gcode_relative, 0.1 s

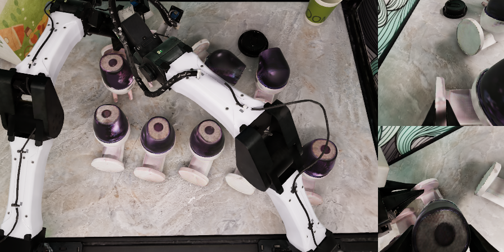R 474 31 122, 66 0 -75, -30 -91 -27, 69. L 564 74 70, 20 -76 -62, -98 -21 -7, 12. Camera -1 -21 828, 37 -3 -93, -1 -100 2

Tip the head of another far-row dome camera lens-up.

T1 G91 G1 X-2.1 Y1.4 Z-6.4 A-3.0 B-0.5 C3.6 S48.4
T2 G91 G1 X-0.7 Y1.6 Z-4.0 A0.1 B0.8 C0.4 S0.0
